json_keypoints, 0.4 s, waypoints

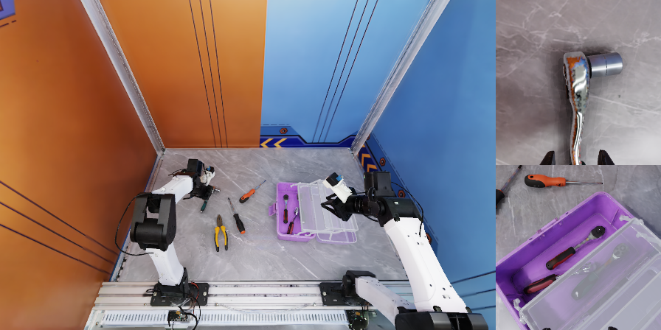R 250 -227 237, 49 50 -71, 71 -70 0, 34. L 404 257 55, 34 -15 -93, -39 -92 0, 26. Camera -126 57 880, 65 0 -76, 0 -100 0
{"right": {"points": [191.0, -287.0, 322.0, 230.8, -207.8, 236.7, 269.4, -245.8, 236.7]}, "left": {"points": [362.8, 274.5, 166.3, 394.8, 235.4, 55.1, 412.7, 278.0, 54.8]}}

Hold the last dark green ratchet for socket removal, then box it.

{"right": {"points": [191.4, -286.6, 321.6, 231.1, -207.1, 236.4, 270.3, -245.8, 236.4]}, "left": {"points": [373.0, 269.8, 134.6, 409.5, 231.1, 24.6, 427.3, 274.1, 25.2]}}
